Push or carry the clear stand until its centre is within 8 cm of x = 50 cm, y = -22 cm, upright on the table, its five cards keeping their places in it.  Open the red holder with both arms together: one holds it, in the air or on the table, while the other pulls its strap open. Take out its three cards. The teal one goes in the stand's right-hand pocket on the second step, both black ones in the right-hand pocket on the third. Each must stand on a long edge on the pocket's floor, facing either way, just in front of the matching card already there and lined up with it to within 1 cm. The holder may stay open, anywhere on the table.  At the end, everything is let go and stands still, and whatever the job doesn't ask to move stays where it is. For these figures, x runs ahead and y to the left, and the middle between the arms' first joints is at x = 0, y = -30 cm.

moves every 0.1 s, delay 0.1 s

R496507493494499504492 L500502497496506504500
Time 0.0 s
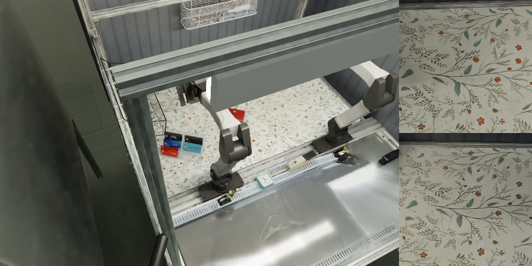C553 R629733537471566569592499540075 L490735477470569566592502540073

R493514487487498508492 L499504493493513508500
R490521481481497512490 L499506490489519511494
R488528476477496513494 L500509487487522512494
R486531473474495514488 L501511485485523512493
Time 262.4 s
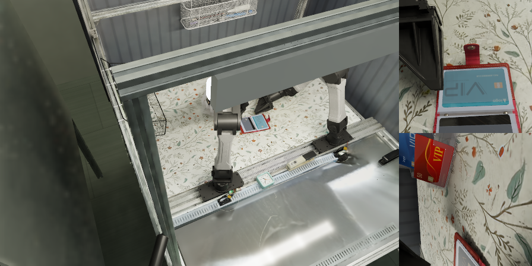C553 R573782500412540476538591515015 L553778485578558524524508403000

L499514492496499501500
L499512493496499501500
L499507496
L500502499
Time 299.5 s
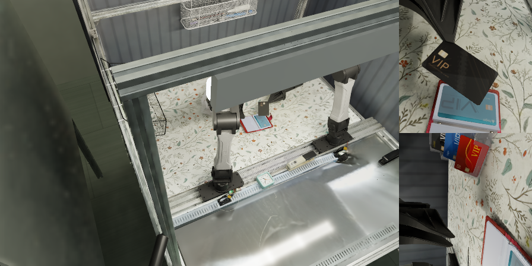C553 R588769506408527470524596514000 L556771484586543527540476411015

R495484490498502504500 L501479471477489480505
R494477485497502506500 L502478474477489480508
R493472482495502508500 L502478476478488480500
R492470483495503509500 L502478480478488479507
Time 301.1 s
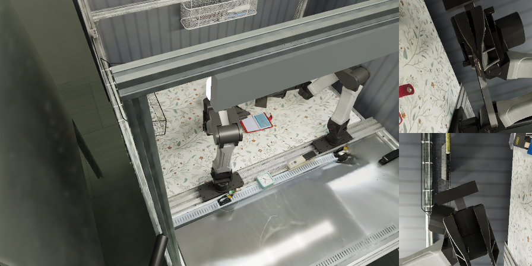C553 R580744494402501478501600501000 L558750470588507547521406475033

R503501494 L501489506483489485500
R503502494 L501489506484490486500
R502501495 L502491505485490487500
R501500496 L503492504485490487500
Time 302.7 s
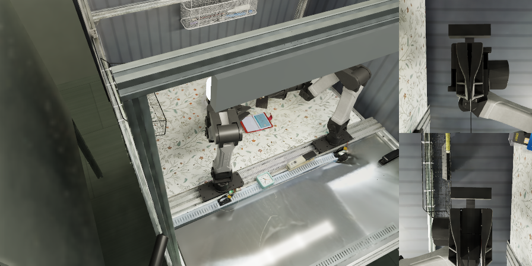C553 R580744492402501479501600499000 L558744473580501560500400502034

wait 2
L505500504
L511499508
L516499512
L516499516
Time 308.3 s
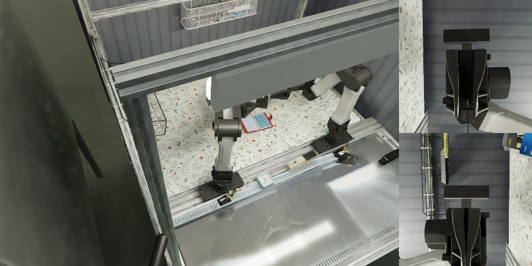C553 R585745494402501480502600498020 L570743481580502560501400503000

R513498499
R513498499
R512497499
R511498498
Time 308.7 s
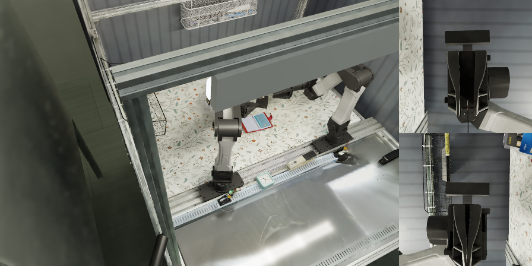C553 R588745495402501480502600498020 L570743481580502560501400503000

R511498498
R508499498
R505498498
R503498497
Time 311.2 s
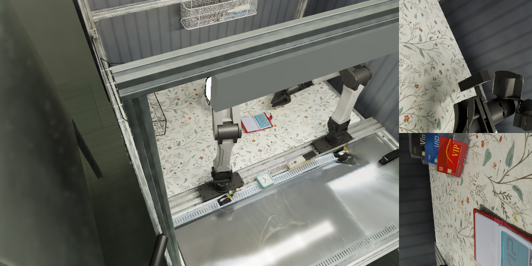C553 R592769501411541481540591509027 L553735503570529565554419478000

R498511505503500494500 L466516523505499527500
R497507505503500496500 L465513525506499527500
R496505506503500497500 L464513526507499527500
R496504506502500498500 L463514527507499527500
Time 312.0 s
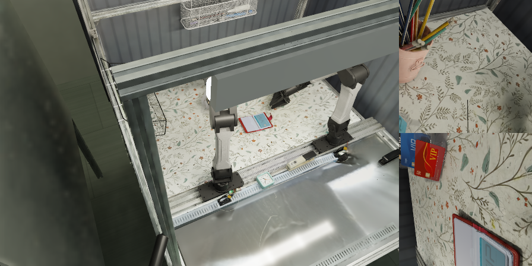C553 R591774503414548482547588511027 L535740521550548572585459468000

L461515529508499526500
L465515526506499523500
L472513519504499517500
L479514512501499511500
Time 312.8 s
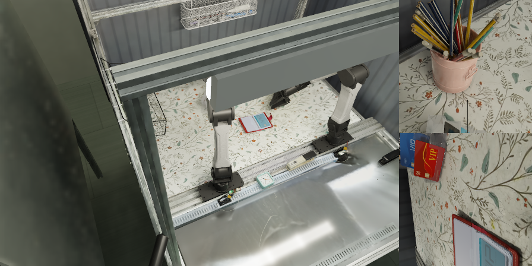C553 R591774503414548483547588512027 L524748531535556575593488466000

L494512503498500501500
L494510503
L495510503
L495510503498500500500
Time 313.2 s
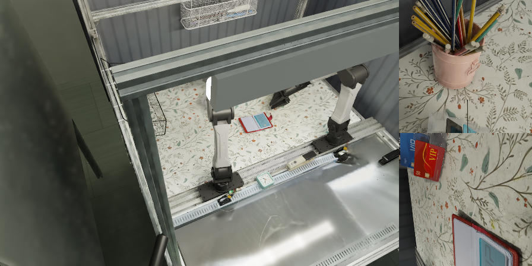C553 R591774503414548483547588512027 L523751532535558574593488466000

L495510503
L495510503
L495508502
L495506502
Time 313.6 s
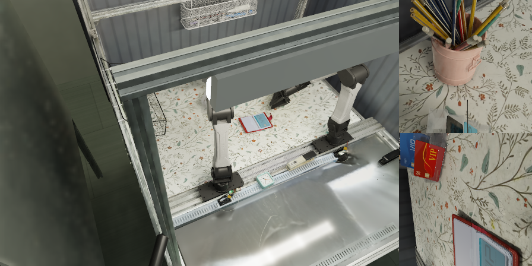C553 R591774503414548483547588512027 L523753532535559573593487466000

L496505501
L495504501
L495505502
L496505502
L496504501
L497503501
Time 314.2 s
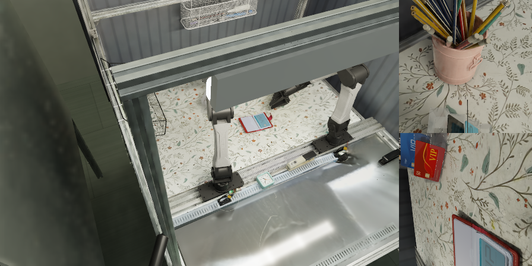C553 R591774503414548483547588512027 L523753532534559573593488466000

L498501501
hold
L501502500
L501502499
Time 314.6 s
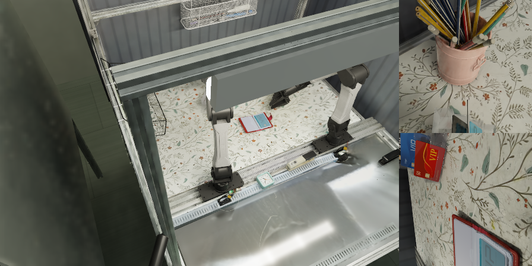C553 R591774503414548483547588512027 L522753533534558574593488466000

L501502499
L501502499
L501502499
hold
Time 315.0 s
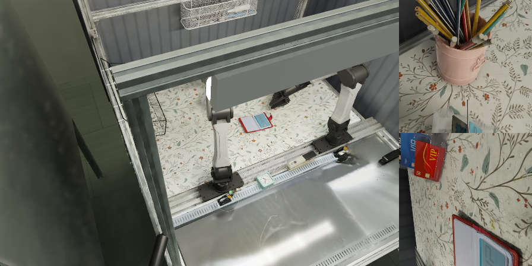C553 R591774503414548483547588512027 L522754533534559573593488466000

hold
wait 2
L500501501499500500500
L499502503
L498502504
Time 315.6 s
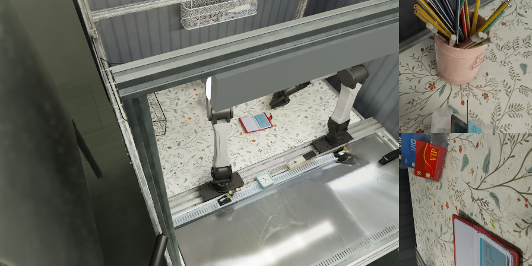C553 R591773503414548483546588512027 L522755533535559573593488466000

L497500506
L498495506
L498490505
L499491504501500500500
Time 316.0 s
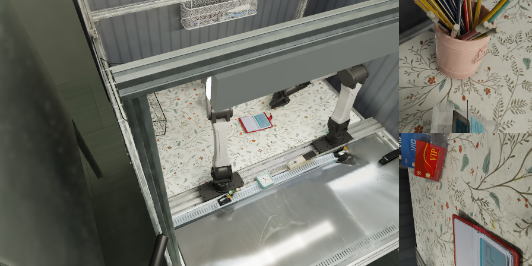C553 R591773503414548483546588512027 L522758533535561572593487466000

L499494504500500500500
L499497504
L499501502498500500500
L500502501
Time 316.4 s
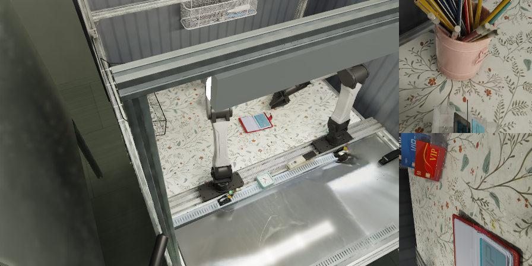C553 R591773503414548483546588512027 L522759534535561571593486466000

L500502502
L500499502
L500496502
L500495502
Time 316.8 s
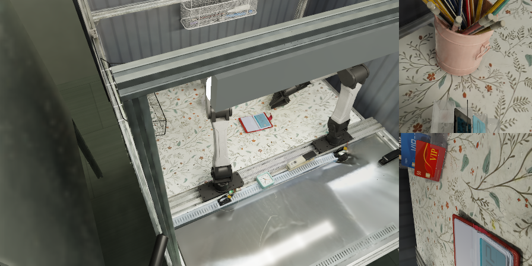C553 R591773503414548483546588512027 L522761534535562570593485466000

L500494502
L500494502
L500494502
L500494502
L500495502
L500496501
hold
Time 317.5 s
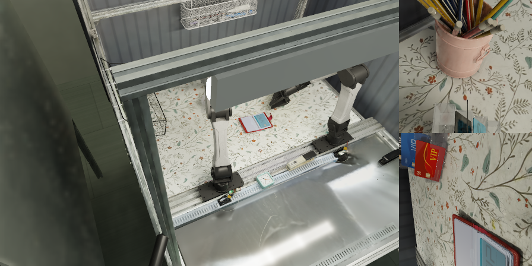C553 R591773503414548483546588512027 L522759534535561571593486466000

hold
hold
hold
hold
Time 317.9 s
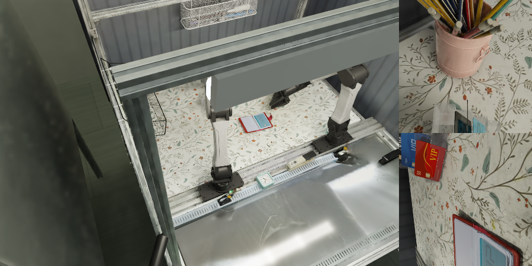C553 R591773503414548483546588512027 L522759534535562571593486466000

hold
L500503501499500500500
L501506501
L501510501497500500500
L501514500497500500500
L501515500496500500500
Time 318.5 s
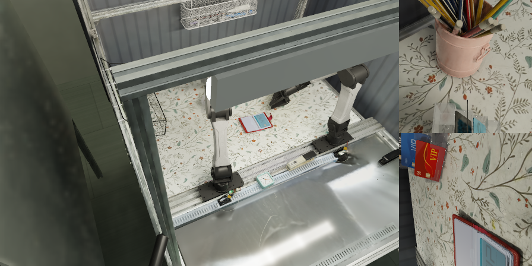C553 R591773503414548483546588512027 L522760534535562570593485466000

L501515499497500500500
L502515499497500500500
L502514499497500500500
L503515499497500500500
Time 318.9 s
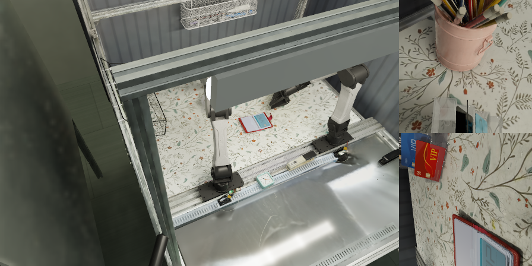C553 R591773503414548483546588512027 L522764534535564568593484467000

L503516499497500500500
L503513499
L502512499497500500500
L502512499
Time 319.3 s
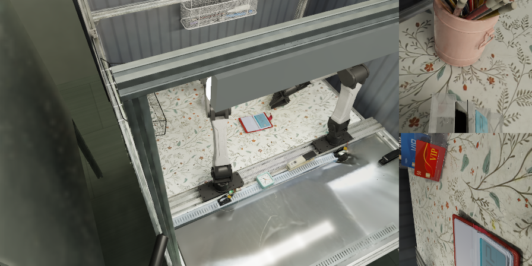C553 R591773503414548483546588512027 L522766534536565567593483467000

L502513499
L502513499497500500500
L502510499
L502509499
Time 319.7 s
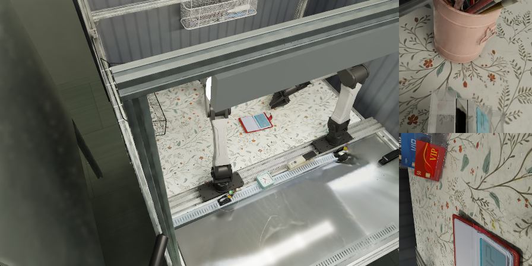C553 R591773503414548483546588512027 L522768534536566566593482467000

L502507499
L502507499
L502507499
L503507499
L502507499
L502506499
L501506498
L501506498
L501506498
L501506498
L501505498
L500505498
L500505498
L500505498
L500505498
L500505497
L500504498
L500504497
L500504497
L500504497
L500503498
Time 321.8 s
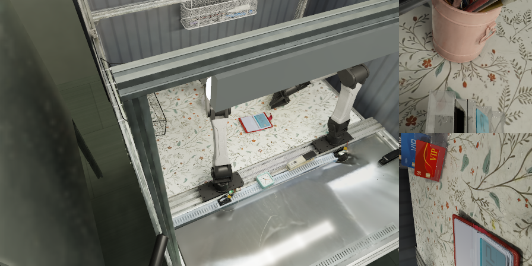C553 R591773503414548483546588512027 L523769534536566566593483467000

L500503498
L500503497
L500503497
L500502498
L500502498
L500502498
L500501498
L500501498
L500501498
L500501498
L500501498
L500501498
L500501498
L500501498
L500501498499500500514
L500501498499500500509
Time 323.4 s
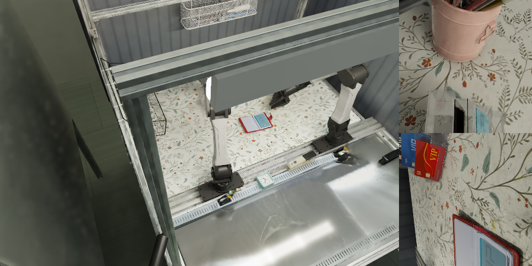C553 R591773503414548483546588512027 L523770534536566566593482467000

L500501498499500500508
L495501501
L494490505504499501500
L493490505504498501500
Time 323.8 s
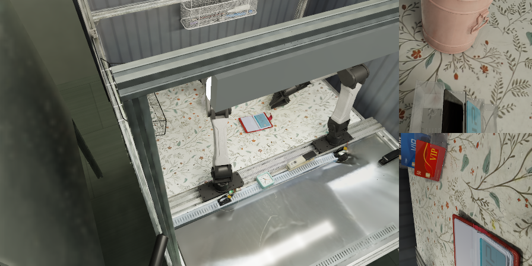C553 R591773503414548483546588512027 L525772532538568562592480466005

L495490505504499501500
L494485505505499501500
L493479505506499501500
L492470506508498501500
L492462506510498502500
L492446506513498502500
L492431506517498503500
L492432508517499503500
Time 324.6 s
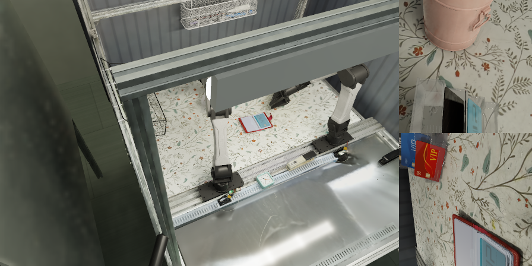C553 R591773503414548483546588512027 L524771530536571561593480468005

L494433514519500502500
L495438517519500501500
L496443518519501501500
L496443519519501501500
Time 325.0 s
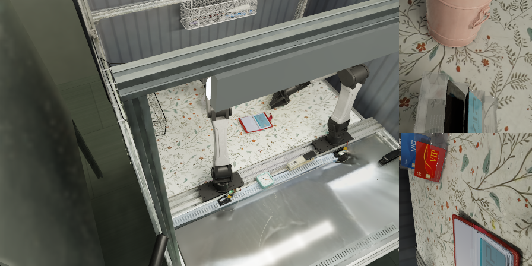C553 R591773503414548483546588512027 L524769529535571562593481469005

L496443519519501501500
L496445519518501501500
L498452518517501501500
L499465516513501501500
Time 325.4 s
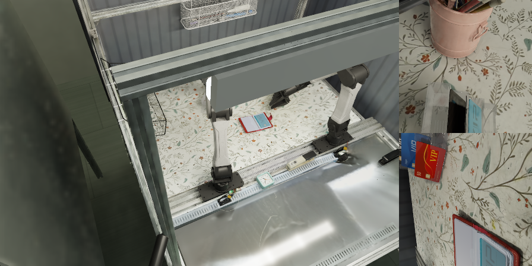C553 R591773503414548483546588512027 L523761531535566566593484468005

L501481511508501501500
L501497505
L501506501
L501508498
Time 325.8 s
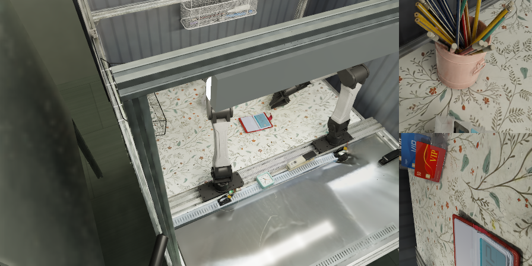C553 R591773503414548483546588512027 L522753535534559573593488466005

L501508498
L501508498
L501508498
L500508498
L500508498
L500508498
L500508498
L511504488498504501500
L522501478497508502500
L531497468497511503500
L529486473499510502500
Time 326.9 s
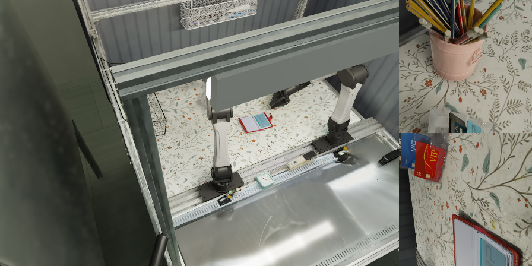C553 R591773503414548483546588512027 L526758530537564568592487462005

L530478472502513503500
L529478472504516504500
L528486470502516504500
L531493466500519505500
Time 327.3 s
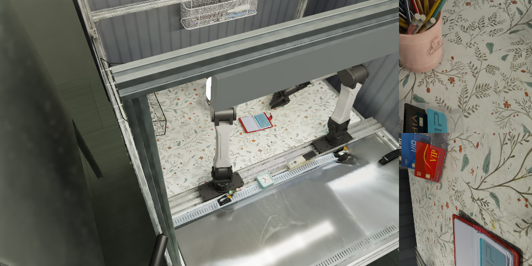C553 R591773503414548483546588512027 L533755524543564564587490452005

L534497465499521505500
L529497468500518504500
L529498467500518504500
L529499467500518504500
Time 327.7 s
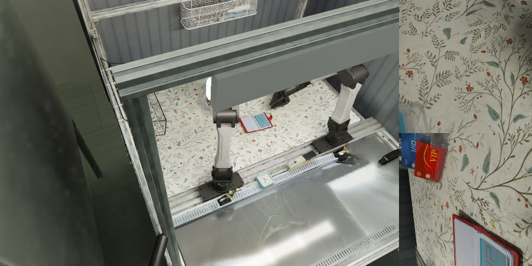C553 R591773503414548483546588512027 L543758515551568553577492436005

L527499469501518504500
L528503469501518504495
L528508468501517504495
L528511468501517504500
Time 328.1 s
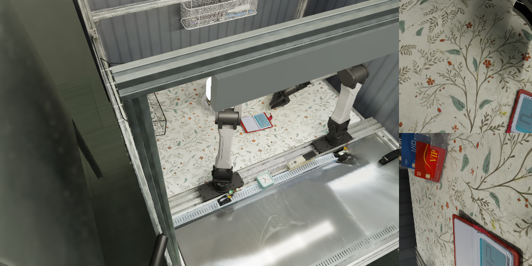C553 R591773503414548483546588512027 L551762506556572542565494424000

L521505476502512503500
L520505479503512502500
L520507480503511502500
L523510478504512502500
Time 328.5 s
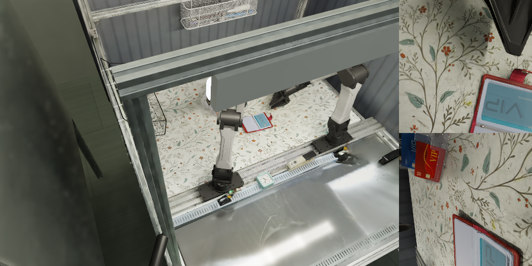C553 R591773503414548483546588512027 L559770496558576530553493415000

L521507484504511501500
L518504488506510501500
L515500494507508501500
L514501495506507500500
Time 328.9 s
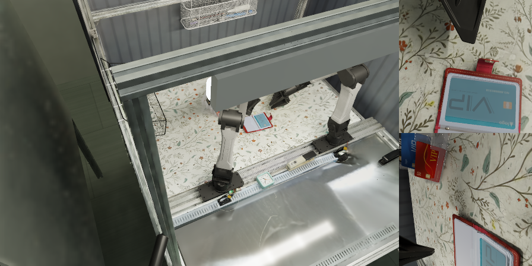C553 R591773503414548483546588512027 L564775489559577522543492410000

L513499495505506500500
L511498497506505500500
L508498498505504500500
L507499498505503500500
